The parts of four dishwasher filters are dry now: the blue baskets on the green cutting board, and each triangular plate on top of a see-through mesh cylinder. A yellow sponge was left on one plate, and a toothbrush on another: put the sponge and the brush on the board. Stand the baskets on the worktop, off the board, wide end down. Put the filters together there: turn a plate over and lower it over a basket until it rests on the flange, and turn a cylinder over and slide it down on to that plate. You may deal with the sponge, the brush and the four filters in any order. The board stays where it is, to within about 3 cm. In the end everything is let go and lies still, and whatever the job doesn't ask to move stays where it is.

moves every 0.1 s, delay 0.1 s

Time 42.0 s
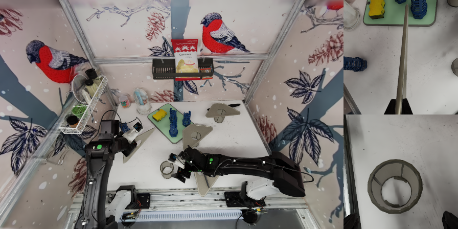C550 R498693316432571520527499596089 L444657339509578561577533446004

R497501497 L430473569535449533497
R497501497 L434472564533454538497
R498501497 L446475563528462546497
R498499498 L456477560524467552497
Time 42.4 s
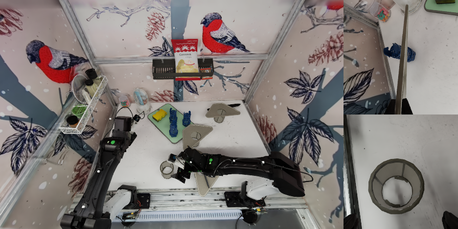C550 R498694315432571519526499597089 L430661358461561569572567481004

R498498499 L468480554518473553497
L477480548514477551497
L483485539510479543497
L488491532509480536497
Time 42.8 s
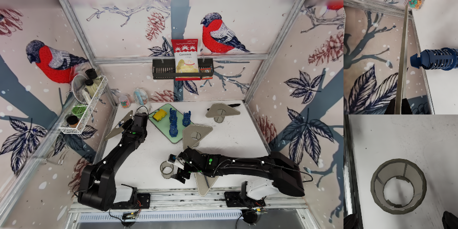C550 R498694315432571518526499597089 L426669376429532563530594486004

L492495524509482527497
L495499518509485520497
L497498512512488511497
L498497508514490505497
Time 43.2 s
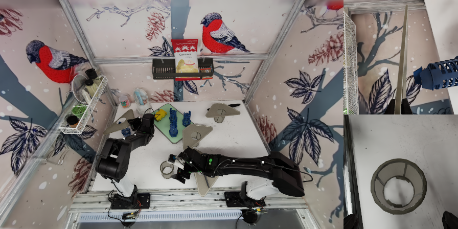C550 R498694315432571518526499597089 L426678385419516557507598483004

L497493503514492502497
L497490500514493500497
L496486497513493500497
L495485495511493500497
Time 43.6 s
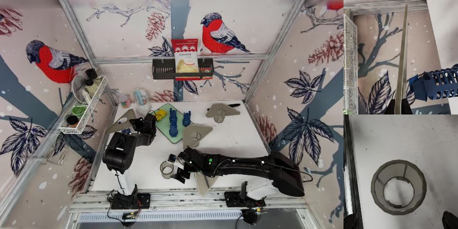C550 R498694315432571518526499597089 L426680388418511556506599488004

L495487495509493500497
L495488494508494500497
L495489495508494500497
L496489495508494500497
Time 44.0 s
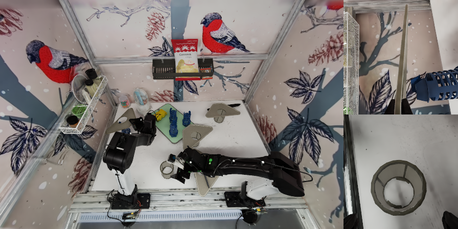C550 R498694315432571518526499597089 L426679387417510555506599491004

L496491495507495500497
L497493496505497499497
L498495498504498499497
L499498499
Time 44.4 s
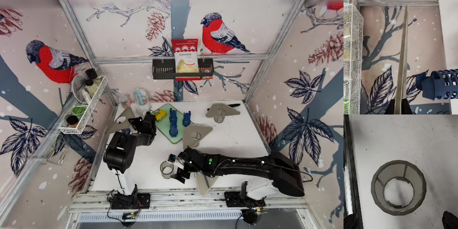C550 R498694315432571518526499597089 L425677387415507552506600495004

hold
hold
hold
hold
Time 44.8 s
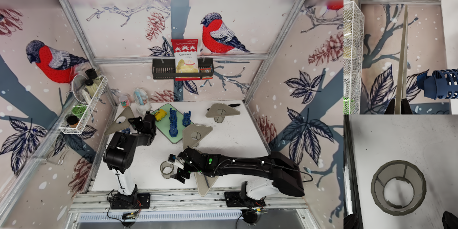C550 R498694315432571518526499597089 L425676386415507552506600496004

L498506500
L495511499501501499497
L495522500
L496532501501502499497
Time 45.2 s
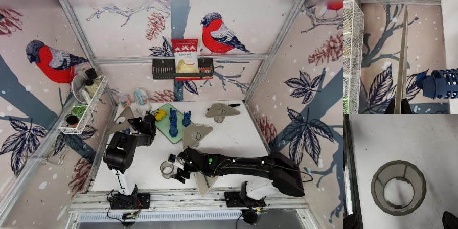C550 R498694315432571518526499597089 L425678386415507552507600498004

L497538503
L497538503
L497534503
L498533503
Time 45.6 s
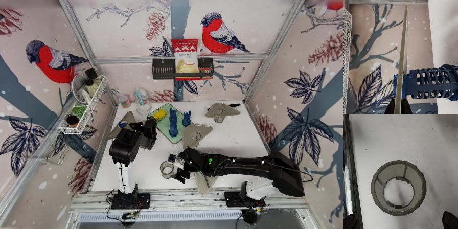C550 R498694315432571518526499597089 L425691386415508552506600496004

L499532501502500499497
L501532501
L501528500
L500525501502500500497
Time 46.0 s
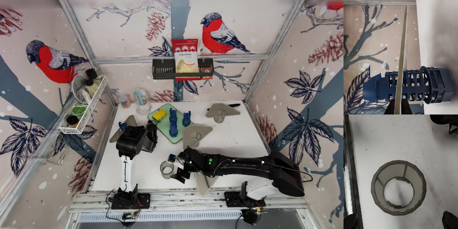C550 R498694315432571518526499597089 L425703386415508552506600495004

L499518501
L499513500501500500497
L499505501
L499502501
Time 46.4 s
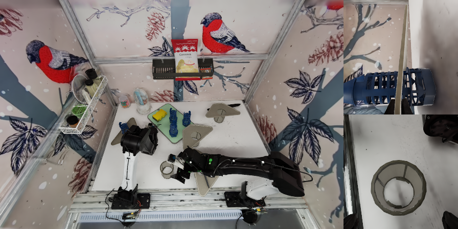C550 R498694315432571518526499597089 L425707385415508553507600497004

L499502501
L499503501
L499503501
L499503501
L499503501
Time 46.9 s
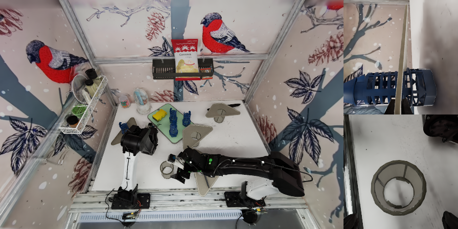C550 R498694315432571518526499597089 L425707385415507553507600497004

L499502501
hold
hold
hold
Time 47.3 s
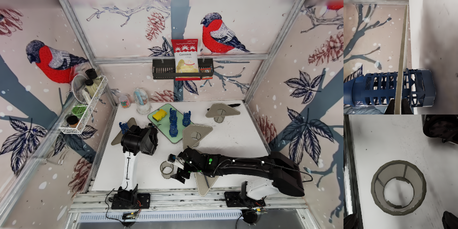C550 R498694315432571518526499597089 L425707385415507553507600497004

hold
hold
R494501501500499502500 L500500501500500500540
R487502502501499503500 L500500501500500500540
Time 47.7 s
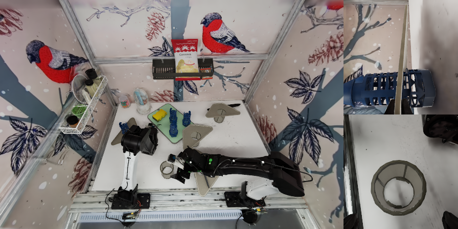C550 R497694315432571518526499597089 L425707386415507553506600496016

R478508504501499504500 L500500501500500500535
R470511506501498505500 L500501500499500500509
R469515507501498504500 L500501500499500500505
R470517507501498503500
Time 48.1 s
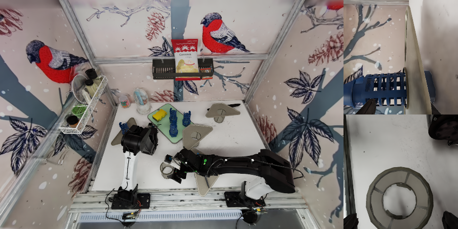C550 R490701317432571518525500597089 L425707386415507553506600496050

R475518505 L506499496500502500500
R480519503500499502500 L512496493500504500500
R487514501 L523493492501507500500
R492508501500499501500 L534488492503510499500
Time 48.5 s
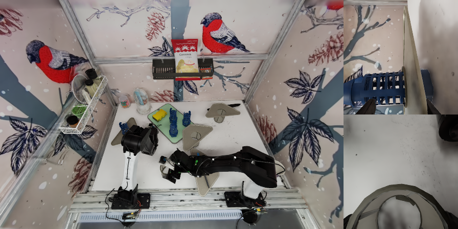C550 R485708318432572517524500597089 L427708384416508554505600494050

R494500500 L539485494504511498500
R496498500 L537483494505511498500
R497499500 L527482506508511491500
L519483517510512485500
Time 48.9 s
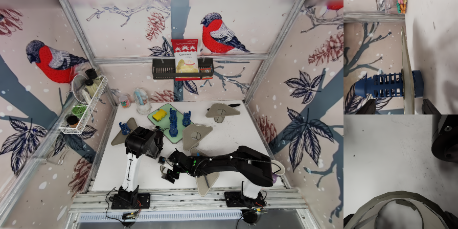C550 R484707318432571517524499597089 L439707384424508565506600494050

L515481525513513470500
R499501499 L516482530515515458500
R499501499500499500481 L517481524514511447510
R499501499500499500481 L518484517511508440510
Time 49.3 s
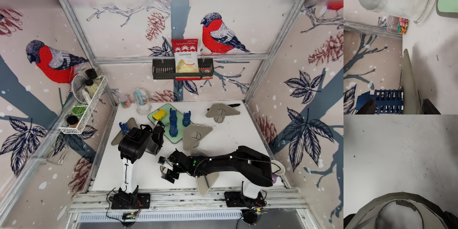C550 R484708318431571517524500597081 L444699392438520576537593506055

R500500499500500500489 L522484506507503435515
R500500500500500500493 L524483497503498431510
R500500499500500500493 L526479488498493428514
R500500499500500500493 L527477481495489425509
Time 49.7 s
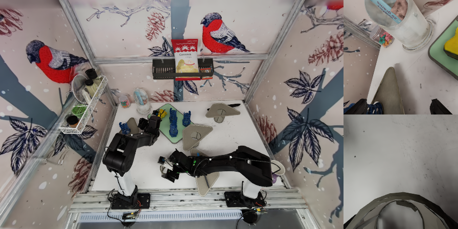C550 R484708318431571517524500597077 L450689396461544581585552512073

R503490498 L527475473490484425514
R506480498500500499490 L526475467486481425509
R509472505499503499490 L526473462482478427508
R511464513499506499504 L526469458479475428500
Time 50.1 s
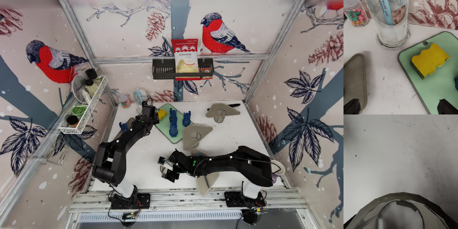C550 R484705318432572516523500597077 L457676392494569572593478529087

R510455530498514503500 L527465455475473430500
R511452543496520505490 L528460453473471432500
R514450557489528512490 L526460453469470436500
R514446563484532517504 L525462453466470439500
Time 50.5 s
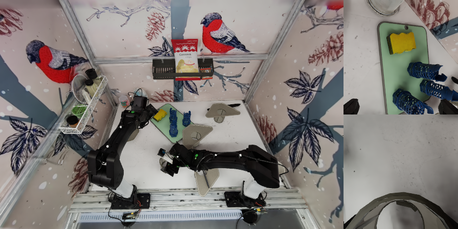C550 R484693328430568523536504593077 L463665384520577560558441556088

R511448569479536527500 L523465457466472446500
R506449573476539535490 L521471461466475451500
R505451570471540543490 L522474466471481460500
R504450569467540549504 L521475472476486467500
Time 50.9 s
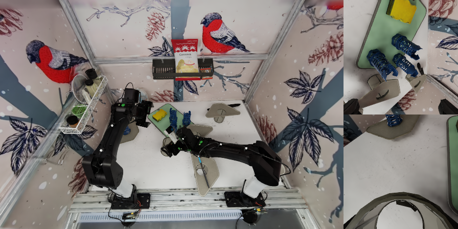C550 R489679354425552541564541565077 L468652376546575548508443582088

R503453563463537553500 L518480479483492477500
R502456558460534555490 L513485486490496485500
R500458550459529555490 L507492490493498491500
R499459545460524555504 L504497492495499495500
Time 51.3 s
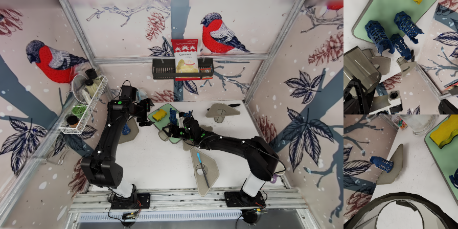C550 R490672369422535552553581524077 L472648373554572544496450587088

R498463539463518551500 L502498494496499496500
R499466534466514547490 L502498495497500497500
R497471525472509540490 L501498495498500498500
R496474518478506533504 L501498495
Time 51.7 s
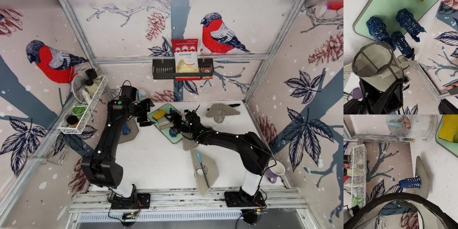C550 R488666379420520556514598486077 L472648372555572543495452588088

R496478511485503525500 L500498496
R498481509490502518490 L500498497
R501485507495502512490 L500497498
R503488507498502508504 L500498499
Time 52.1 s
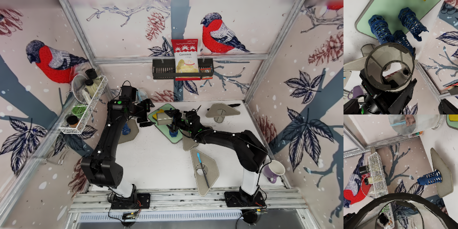C550 R486663381418512555495596472077 L472648371555572541494454588088

R504490507500502505500 L500498499
R504493506500502503490
R504494506500502502490
R504494506501502502504
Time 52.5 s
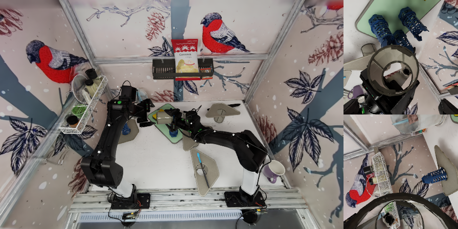C550 R486662381417510556492595471077 L472648371555572541494454588088

R503496504
R502497502501501501490
hold
R500501500500500500504
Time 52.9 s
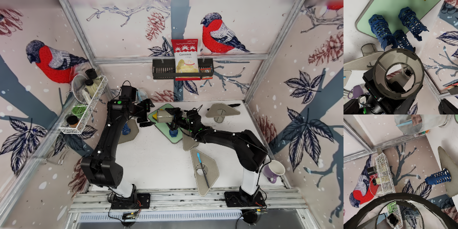C550 R487660382418508556490596472077 L472648371555572541494454588088

hold
R500501500500500499490
hold
R500502500499500499504
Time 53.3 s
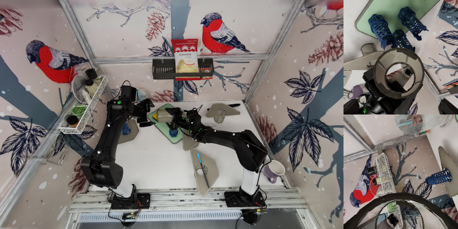C550 R487660382418508556490596472077 L472647371555572542494453588088

hold
R500502500499500499490
L504506505502499501500
R500501500500500499504 L507512509504498502500
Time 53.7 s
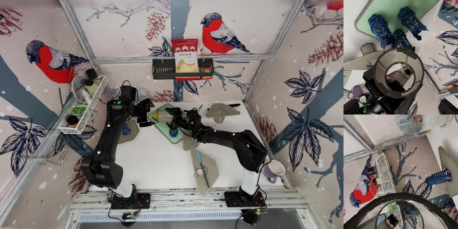C550 R487660382418508556490596472077 L472647371555572542494453588088

L515527517502498502500
R500501500500500500490 L522538524500498502500
L525536526500499500500
R500500500500500500504 L525533525
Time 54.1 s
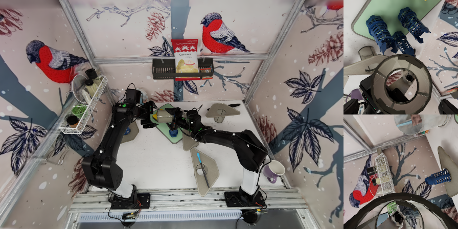C550 R487660382418509556491595472077 L478655374555572543494452588088

L517523519
R500500500500500500490 L510513513
L504508509
R500500500500500500504 L502509507
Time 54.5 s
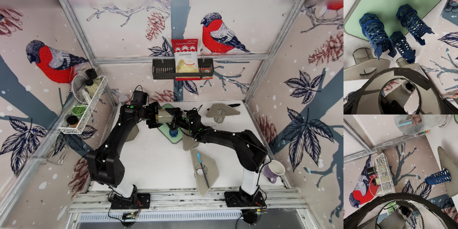C550 R487660382418509556491595472077 L481658378555571544493451587088

L502510505
R500500500500500500490 L502511503
L502509502
R500500500500500500504 L501505500
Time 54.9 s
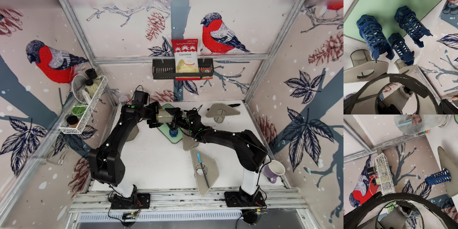C550 R487660382418509556491595472077 L482661379554572544493452587088

L500501500499500500482
R500500500500500500490 L500500500499500499482
L500499500500500499489
R500501500500500500504 L500499500500500499494
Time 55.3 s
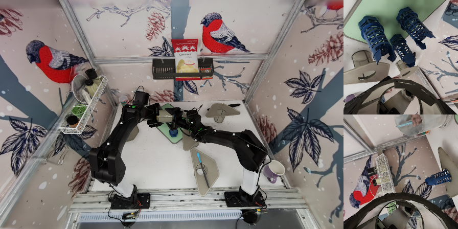C550 R487660382418509557490596472077 L482661379554572543493453588077

L500499500500500499494
R500501500500500500490 L500499500500500499494
R500501499500500500514 L500499500500500499504
R500501499500500500512
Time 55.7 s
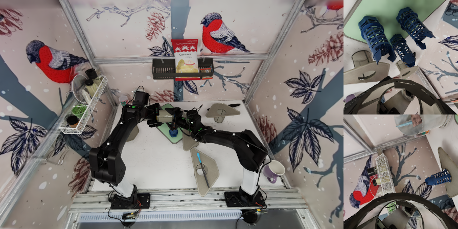C550 R487660382418509557490596472078 L482661379554572543493453588077

R500501499500500500510
hold
hold
hold
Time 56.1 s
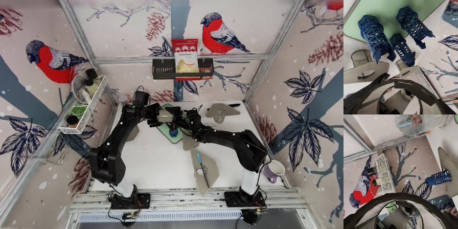C550 R487660382418509557490596472088 L482661379555572543492453588077

R507497493
R515492488502499501500
R527492479
R537487474 L500498501
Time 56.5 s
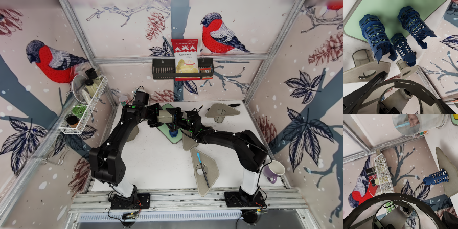C550 R491662379418509557491595471088 L482662378555572542493454588077

R538486476503500500500 L489493502505501506500
R534486480504500499500 L479489502508502511500
R539490496506506498500 L459487505514503523500
R547495509507511496500 L442483508520505534500
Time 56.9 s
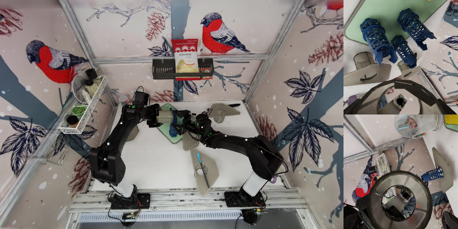C550 R501660375419509558491596473088 L479662380551574544497450587077

R561500521509516493500 L424484509521508547500
R571499526512518491500 L413485509520510556500
R578497526514520490496 L407492510513512561500
R579495524515521489500 L404501510506513564500
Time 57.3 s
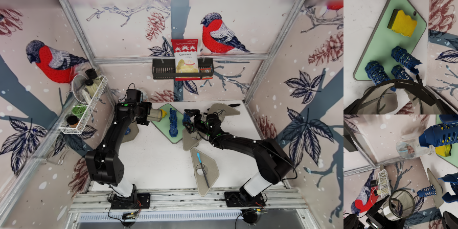C550 R525664385434512574497598481086 L454660385516580557532441574077

R578495521517521487493 L405497510501512564500
R578495519517521485500 L406495512498510563500
R579504517516521484494 L412493510494508557500
R579510517514521483500 L418489508493506552500
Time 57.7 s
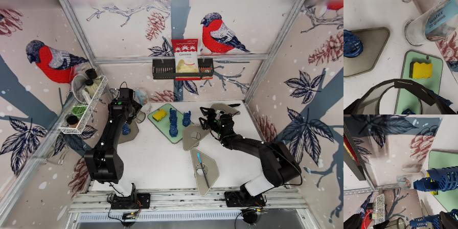C550 R551668392454511588508599492078 L429661388478580556564468570077

R575515513512520485500 L431492505492503542500
R570518512511520487500 L443496502492501535500
R556529509507517494500 L461501501494500525500
R545536507504515500500 L474506500496499517500
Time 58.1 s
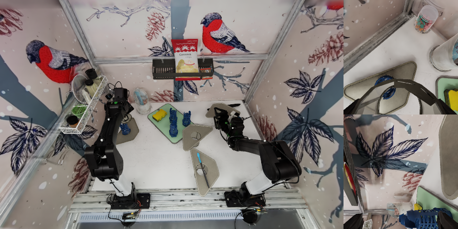C550 R571676396472510596518598495078 L415661389458574554571490569077

R528541505500512507500 L483511499496499511500
R518543505498510511500 L488512498497498508500
R506532507500507513500 L489508498498498507500
R500521510501504513500 L490504498498498506500
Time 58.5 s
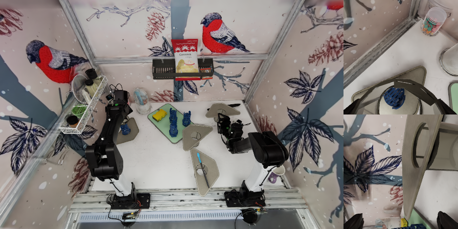C550 R578694398481515597511599487078 L413665389455573552572495569077

R498508508502503510500 L491499499499498506500
R499499507503502507500 L491498499499498505500
R500493505504502504500 L492498499499498505500
R499494503503501503500 L492499498498499505500
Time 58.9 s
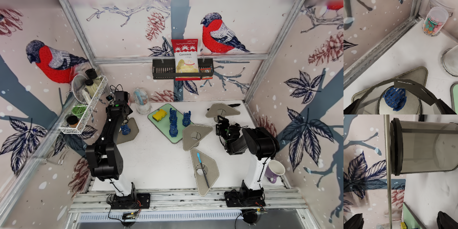C550 R578698400482514597504599486078 L413665389454572552572496570077

R499495502502501502500 L493499498498499504500
R499495502 L495500499499499503500
R499496502 L496500499
R499496502
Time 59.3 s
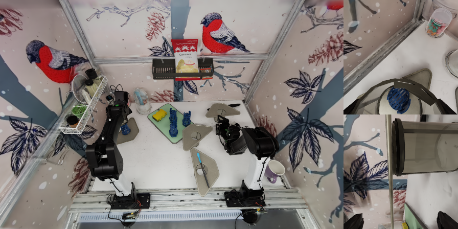C550 R578698400482513597504599487078 L411665389451571551571499570077

R499497501
hold
hold
hold
